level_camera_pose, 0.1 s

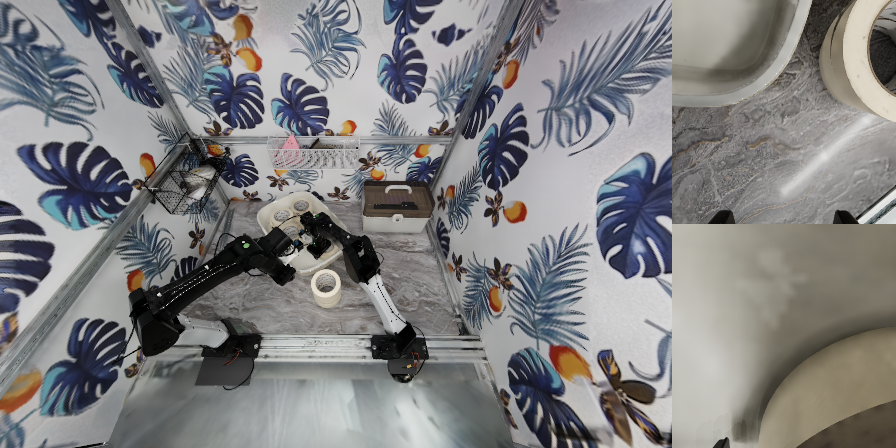R -80 869 536, -4 100 3, 61 1 80, 46. L -179 706 354, 21 95 21, 74 -2 -67, 46. Camera 891, 0 77 64, 100 0 0
R480717384496600503561501580046 L455676339521595521574498433046

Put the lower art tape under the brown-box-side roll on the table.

R480716384496600503561500579046 L455676339522595521574498432046
